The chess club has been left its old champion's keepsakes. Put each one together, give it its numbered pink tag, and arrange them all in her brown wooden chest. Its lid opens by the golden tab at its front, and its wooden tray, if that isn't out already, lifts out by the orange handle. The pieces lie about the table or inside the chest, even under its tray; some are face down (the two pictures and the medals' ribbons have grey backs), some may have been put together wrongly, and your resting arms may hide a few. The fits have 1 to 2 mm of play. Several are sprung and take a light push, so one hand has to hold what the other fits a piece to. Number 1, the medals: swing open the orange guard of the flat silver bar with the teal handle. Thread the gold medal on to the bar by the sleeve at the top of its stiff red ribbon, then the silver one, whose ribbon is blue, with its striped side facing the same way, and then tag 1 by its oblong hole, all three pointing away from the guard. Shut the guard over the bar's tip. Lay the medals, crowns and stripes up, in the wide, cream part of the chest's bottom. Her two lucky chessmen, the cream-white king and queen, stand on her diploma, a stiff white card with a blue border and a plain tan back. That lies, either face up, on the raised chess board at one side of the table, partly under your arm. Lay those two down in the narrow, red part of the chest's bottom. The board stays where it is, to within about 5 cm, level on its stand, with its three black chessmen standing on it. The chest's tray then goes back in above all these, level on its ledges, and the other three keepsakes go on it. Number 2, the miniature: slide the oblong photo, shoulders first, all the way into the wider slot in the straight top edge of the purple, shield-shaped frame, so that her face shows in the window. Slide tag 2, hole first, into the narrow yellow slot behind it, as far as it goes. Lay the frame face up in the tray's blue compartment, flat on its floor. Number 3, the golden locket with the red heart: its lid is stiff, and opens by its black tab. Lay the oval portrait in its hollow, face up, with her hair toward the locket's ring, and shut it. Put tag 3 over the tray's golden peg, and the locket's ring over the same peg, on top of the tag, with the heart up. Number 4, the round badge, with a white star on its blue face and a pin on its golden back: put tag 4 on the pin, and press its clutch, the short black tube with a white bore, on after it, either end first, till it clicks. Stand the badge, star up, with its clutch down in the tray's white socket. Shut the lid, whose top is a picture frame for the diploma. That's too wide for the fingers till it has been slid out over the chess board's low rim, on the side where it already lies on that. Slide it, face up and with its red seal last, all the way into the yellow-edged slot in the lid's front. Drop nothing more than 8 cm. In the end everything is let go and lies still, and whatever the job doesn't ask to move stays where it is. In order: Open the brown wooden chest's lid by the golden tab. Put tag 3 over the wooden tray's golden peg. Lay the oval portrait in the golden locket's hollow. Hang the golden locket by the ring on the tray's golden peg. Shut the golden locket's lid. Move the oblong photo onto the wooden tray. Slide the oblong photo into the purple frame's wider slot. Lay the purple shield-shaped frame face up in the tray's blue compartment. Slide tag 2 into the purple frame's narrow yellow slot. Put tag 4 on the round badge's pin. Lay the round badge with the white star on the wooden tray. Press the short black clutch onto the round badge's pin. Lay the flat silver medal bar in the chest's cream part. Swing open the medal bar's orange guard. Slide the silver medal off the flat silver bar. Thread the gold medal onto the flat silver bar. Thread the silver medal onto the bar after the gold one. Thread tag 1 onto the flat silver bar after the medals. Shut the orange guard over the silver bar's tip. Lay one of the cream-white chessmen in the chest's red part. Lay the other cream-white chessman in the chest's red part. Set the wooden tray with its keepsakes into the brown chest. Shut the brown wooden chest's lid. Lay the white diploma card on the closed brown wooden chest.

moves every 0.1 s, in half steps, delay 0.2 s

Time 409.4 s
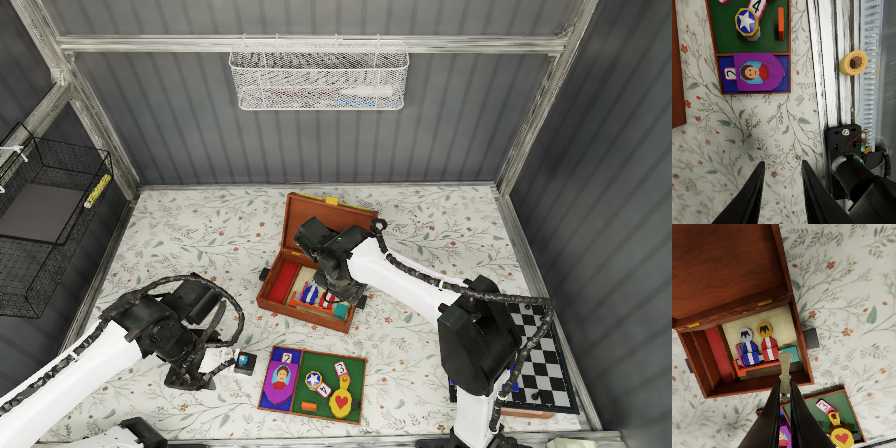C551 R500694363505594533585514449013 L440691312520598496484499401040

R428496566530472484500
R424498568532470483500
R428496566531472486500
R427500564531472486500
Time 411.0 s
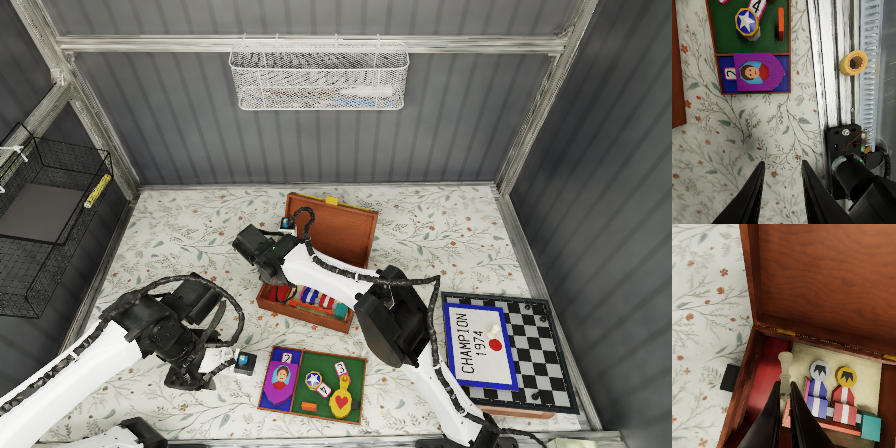C551 R471704383505582557600499493013 L440691312520598496484499401039

R476482526518496499500
R478482522517498501500
R482478520515500502500
R483478519515500505500
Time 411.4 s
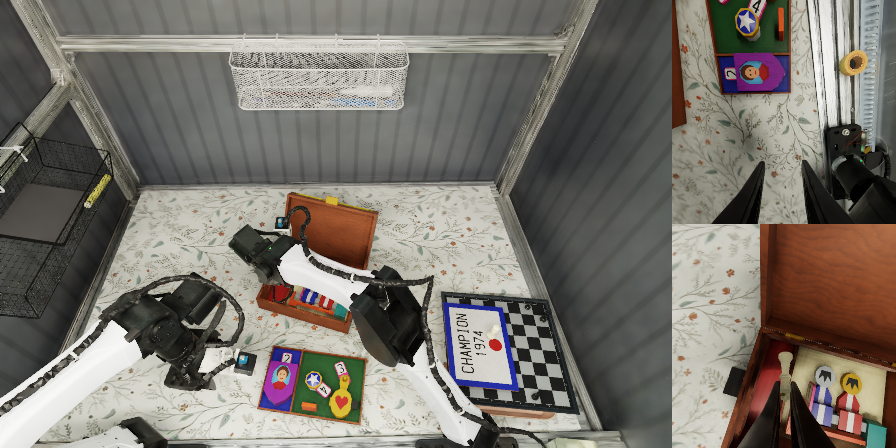C551 R469705384505581558600497496013 L440691312520598496484499401039

R484478521514502504500
R486478520514502504500
R487480517512502505500
R492488510508500502500
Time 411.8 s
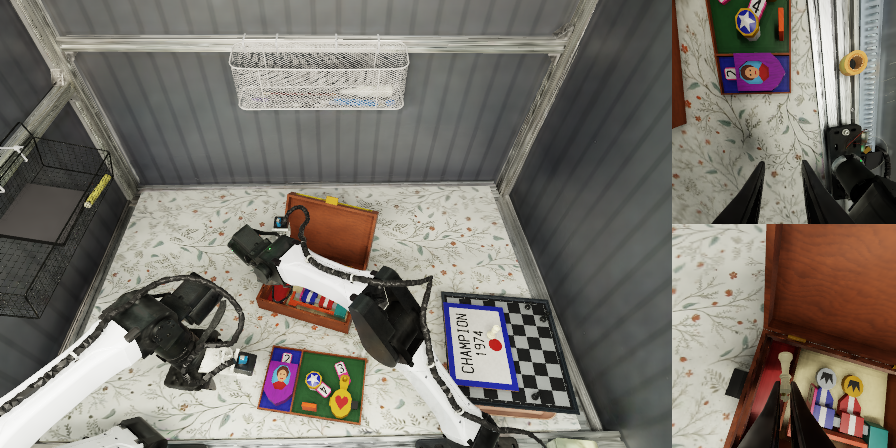C551 R468703385504580560600498496013 L440691312520598496484499401039

R496494505
R499496503
hold
hold
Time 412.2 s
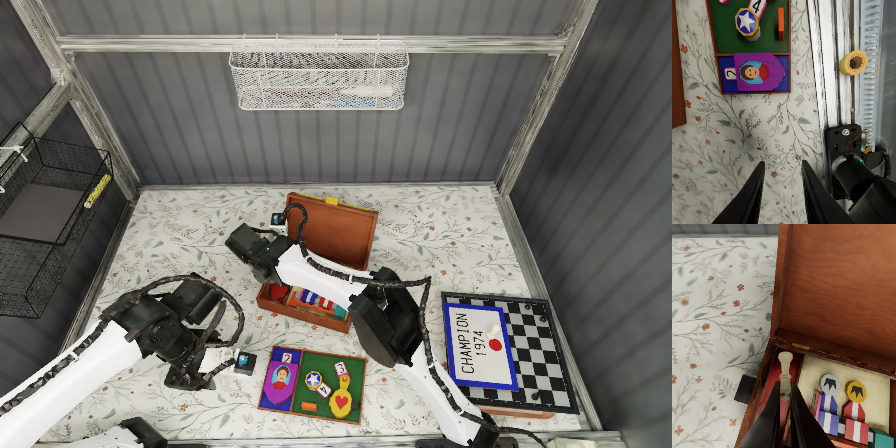C551 R467702387504577563600499496013 L440691312520598496484499401039

hold
R498522501501500502500
R498540504504502502500
R499544503
R501550502503502501500
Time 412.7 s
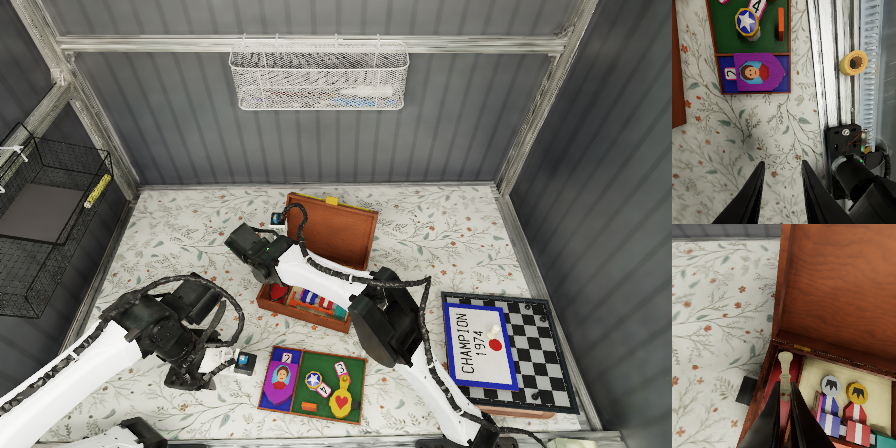C551 R466703387503576564600500495013 L440691312520598496484499401039

R499546503
R499546503503502501500
R500542500
R502540499
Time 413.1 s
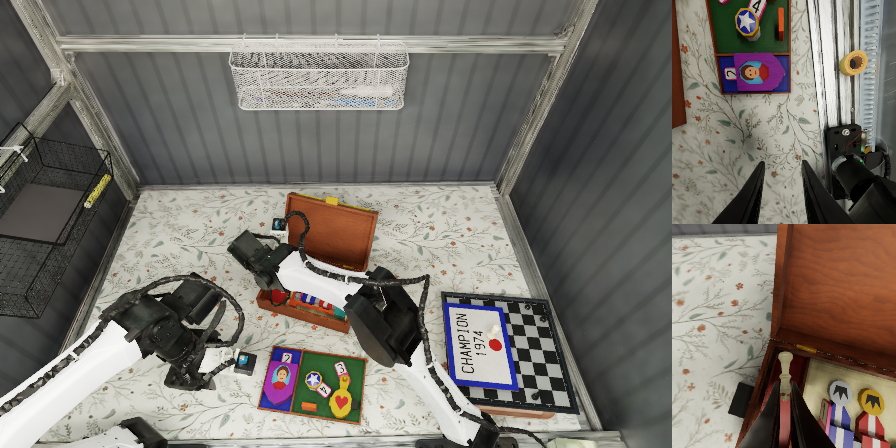C551 R466708388503575566600501495013 L440691312520598496484499401039

R502536496
R502534496
R503536494
R505538492
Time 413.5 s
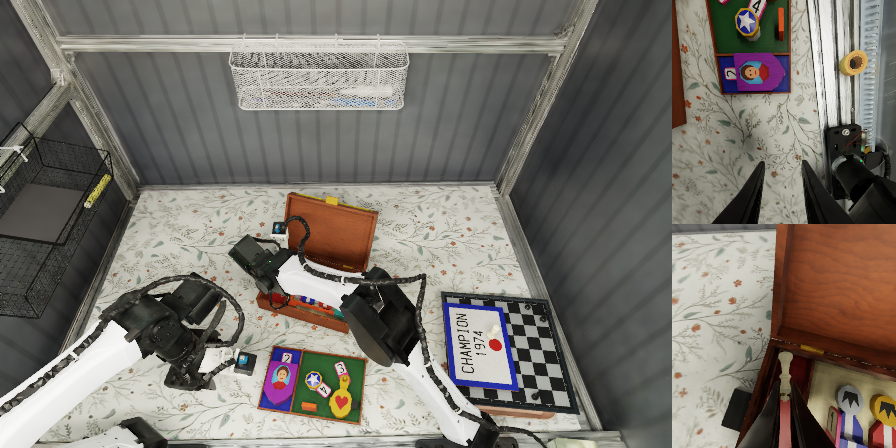C551 R465711388502574567600502495013 L440691312520598496484499401039

R504538491
R504532491
R505526492
R505522492
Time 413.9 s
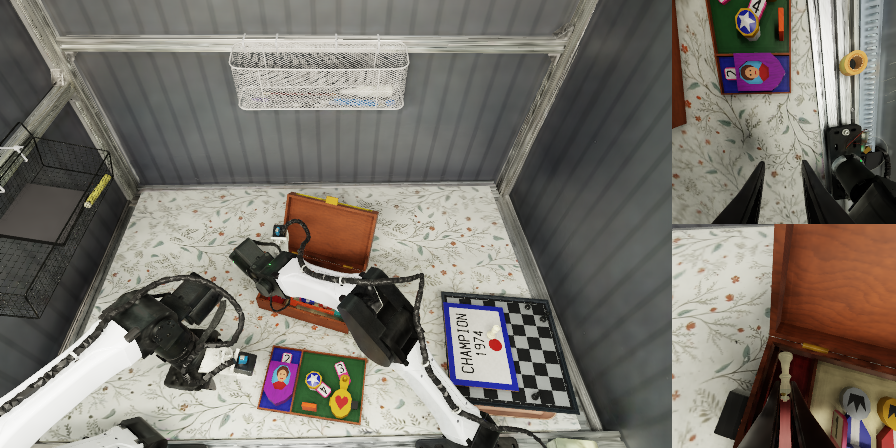C551 R465714388503574567600501495013 L440691312520598496484499401039

R505520492
R505518492
R505516492
R505516492
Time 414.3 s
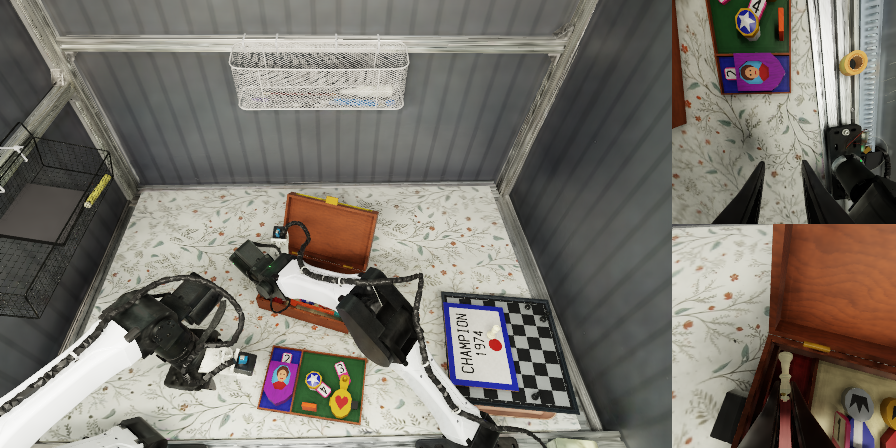C551 R465714388503574568600501495013 L440691312520598496484499401039

R506516494
R506516494
R506514494
R505514492496498500514
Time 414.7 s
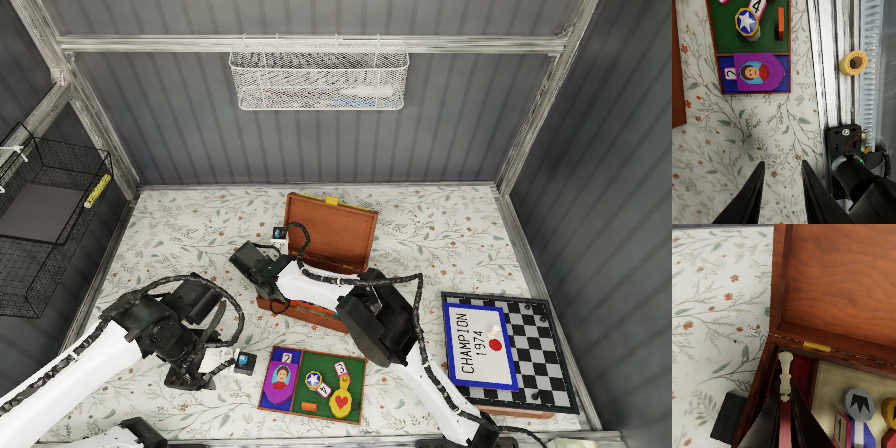C551 R465714388503573568600501494013 L440691312520598496484499401039

R506514494496498500509
R501506497
R494488506
R496486505
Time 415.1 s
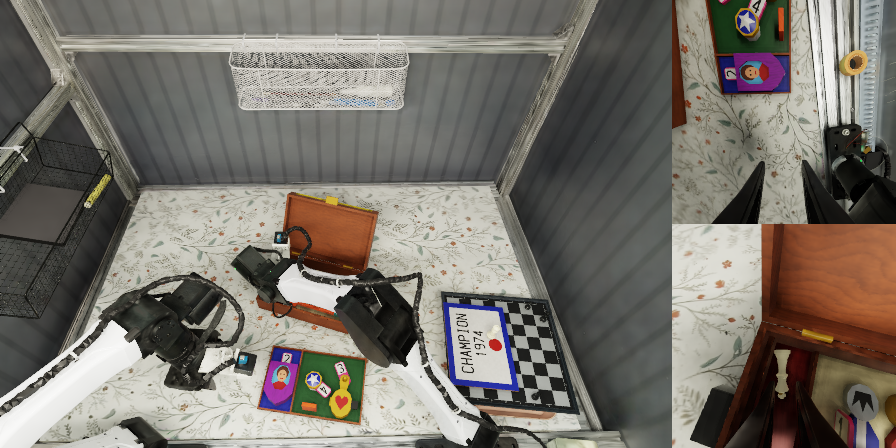C551 R466718386503575566600500495022 L440691312520598496484499401039

R497486506
R496486505
R496472505
R497460502
R496442500
R496422498
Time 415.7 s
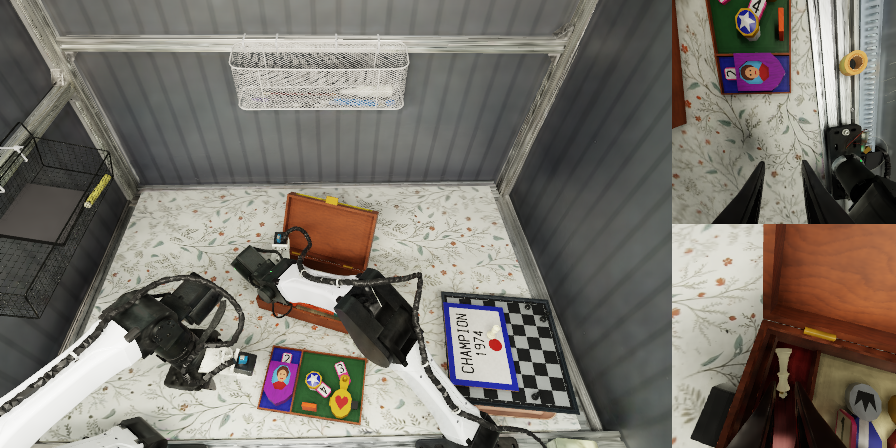C551 R466718386503576565600500496022 L440691312520598496484499401039

R517410493501508506500
R535404484498514513500
R559406474495522519500
R574418468491528524500
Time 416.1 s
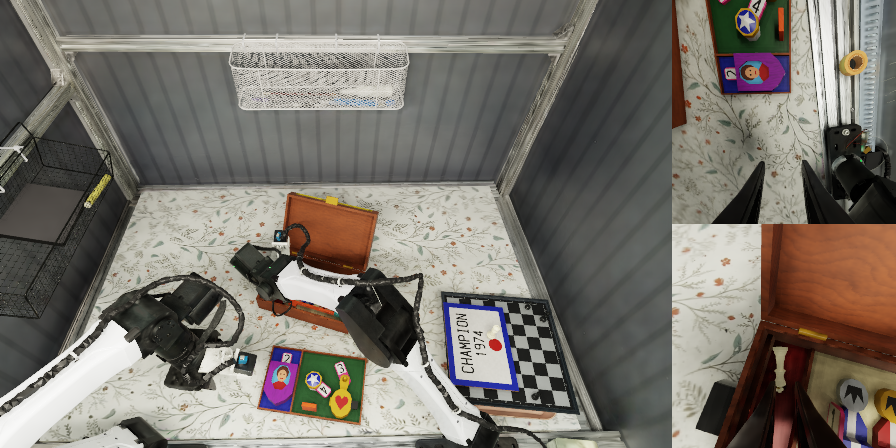C551 R468714385505577563600498494022 L440691312520598496484499401039

R585438471488530523500
R587454470485532523500
R586462465485532523500
R578462463485530523500
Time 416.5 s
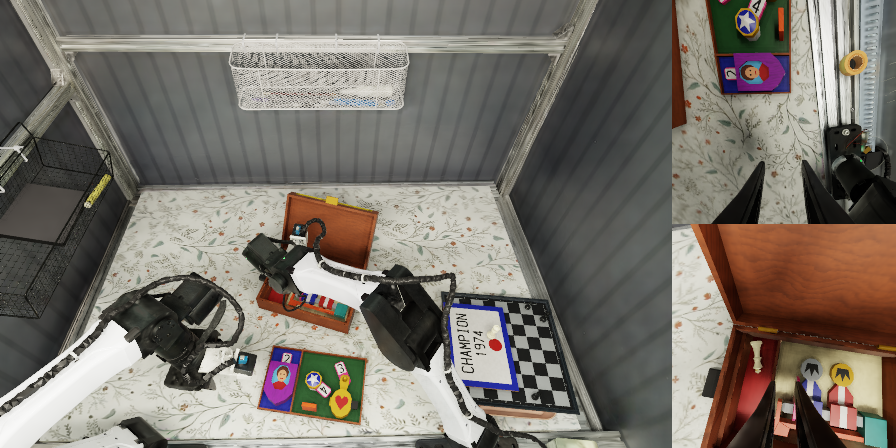C551 R479706380506581558598506480022 L440691312520598496484499401039

R578458463486530524500
R579456465486530524500
R579460465488528523500
R580462462485528523500
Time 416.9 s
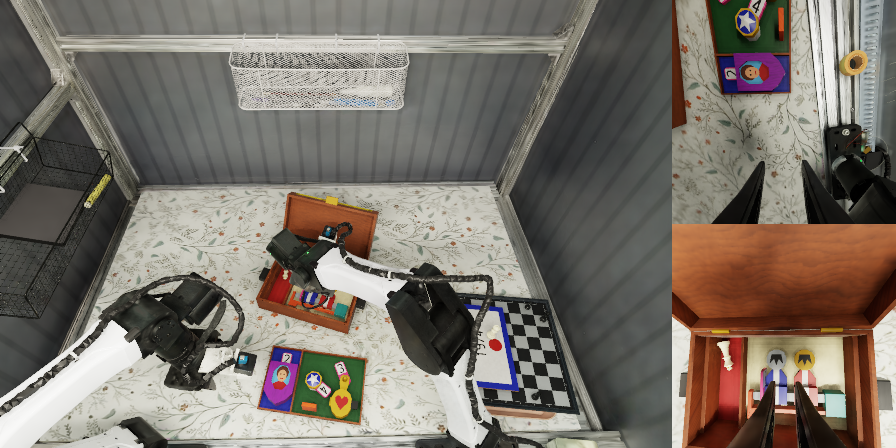C551 R492704375507587549593512465022 L440691312520598496484499401039

R580464459485530523500
R576468460485528523500
R579470458484528521500
R579470458483528522500
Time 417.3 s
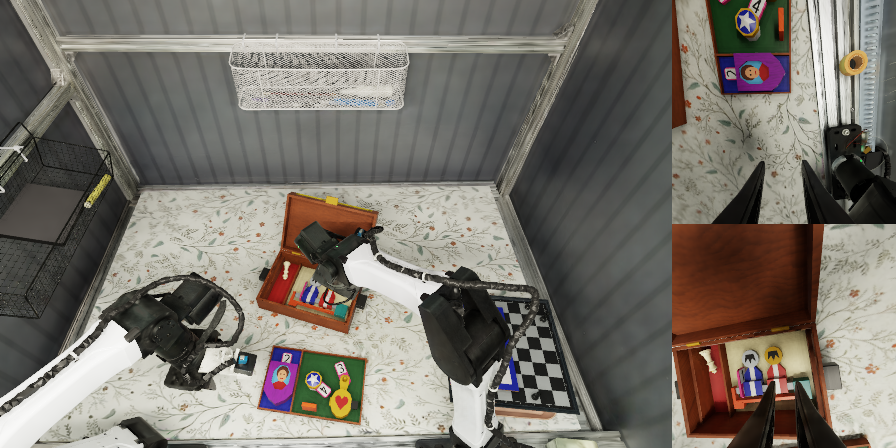C551 R505701370506591542585518450022 L440691312520598496484499401039

R577472457484526521500
R577472454484528521500
R578474451483526522500
R575476453482526520500
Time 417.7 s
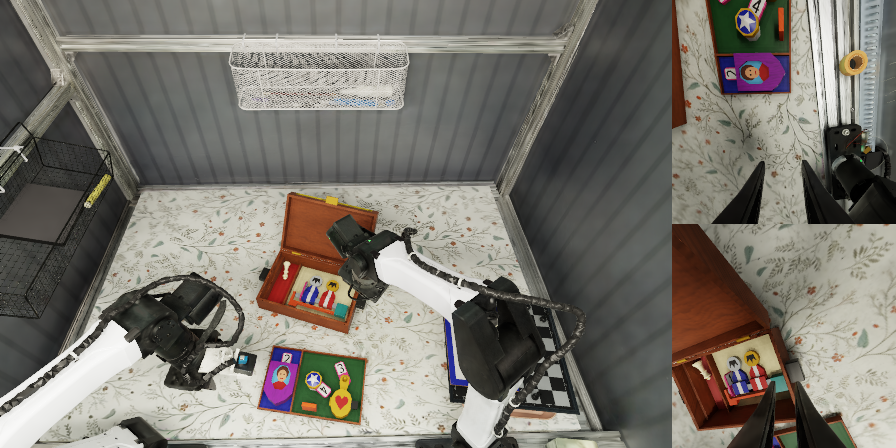C551 R518698366503594534574521437022 L440691312520598496484499401039

R576478452482526520500
R576480448482524520500
R572480448482524520500
R573480447482524520500
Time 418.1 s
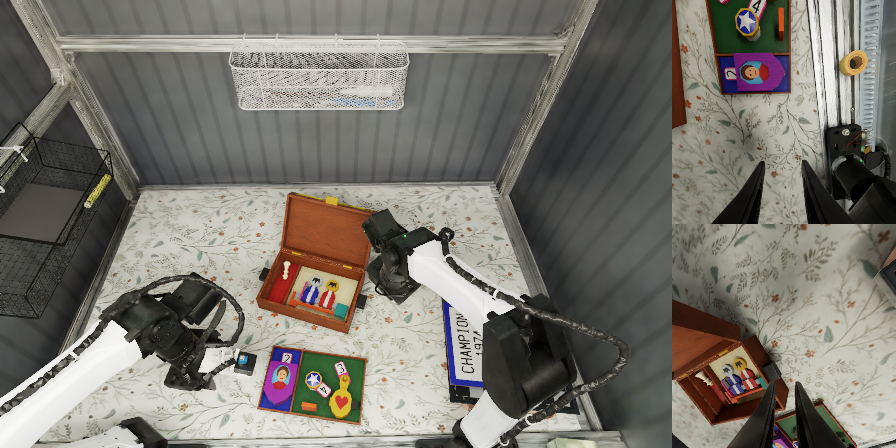C551 R531695361498596526561522424022 L440691312520598496484499401039

R572480448480522521500
R568484446479520519500
R569482443479520519500
R568482441479518519500
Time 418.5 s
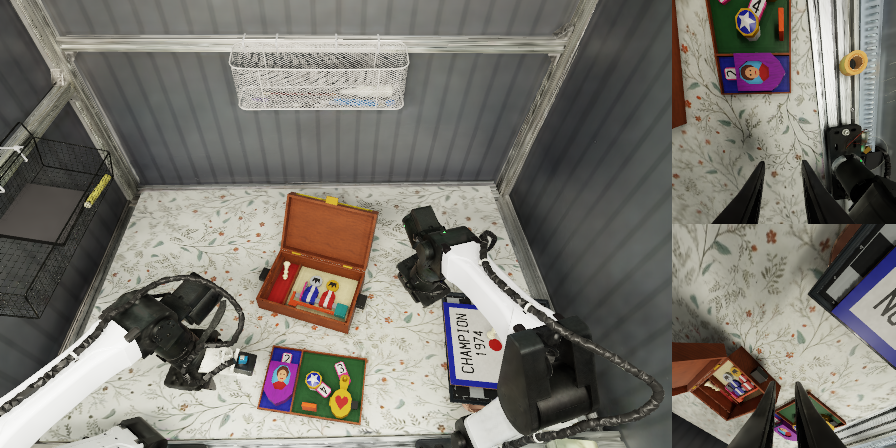C551 R544693357493598519545521413022 L440691312520598496484499401039

R565482441482516520500
R565482441482516520500
R563480442483514522500
R558478445482514520500
